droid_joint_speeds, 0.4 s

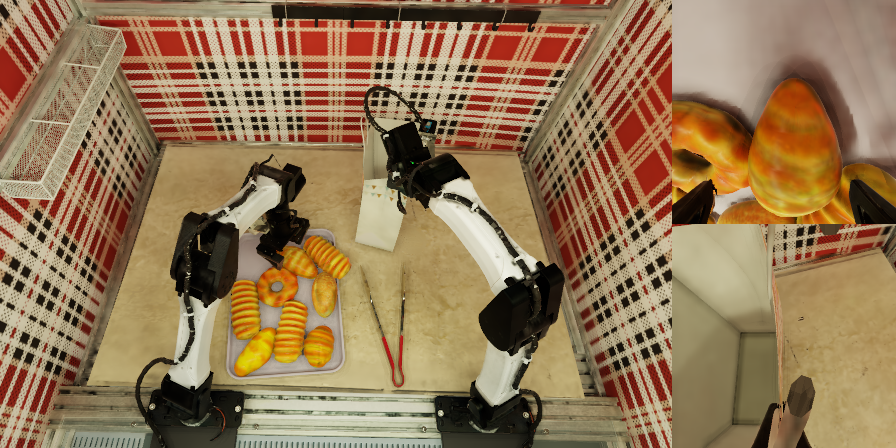R joints 28 107 108 -56 29 35, 451 -156 261, 67 -19 -72, -28 -96 0, 2. L joints -21 128 104 -74 9 -82, 361 137 50, -19 -9 -98, 87 -48 -12, 89. Camera -125 15 970, 53 0 -85, 2 -100 1

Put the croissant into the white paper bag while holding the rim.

[0.00, 0.00, 0.00, 0.00, 0.00, 0.00, 1.00, 0.00, 0.02, -0.05, 0.07, 0.01, 0.00, 0.11]
